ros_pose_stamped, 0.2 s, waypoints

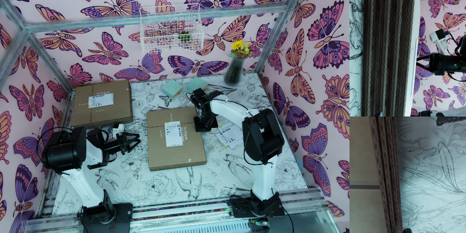R 336 -120 57, -4 4 -100, 7 -100 -5, 0. L 309 195 66, 37 -92 -13, 9 -11 99, 48. Camera -82 12 876, 53 0 -85, -4 -100 -3
right_pose: {position: {x: 0.3364, y: -0.1201, z: 0.0570}, orientation: {x: -0.999, y: -0.035, z: 0.021, w: 0.022}}
right_gripper: {position: 0.0000}
left_pose: {position: {x: 0.3092, y: 0.1947, z: 0.0663}, orientation: {x: 0.736, y: 0.158, z: 0.111, w: 0.649}}
left_gripper: {position: 0.0478}

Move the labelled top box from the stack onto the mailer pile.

right_pose: {position: {x: 0.3383, y: -0.1207, z: 0.0660}, orientation: {x: -0.999, y: -0.036, z: 0.009, w: 0.022}}
left_pose: {position: {x: 0.2997, y: 0.1816, z: 0.0695}, orientation: {x: 0.727, y: 0.105, z: 0.086, w: 0.673}}
left_gripper: {position: 0.0483}
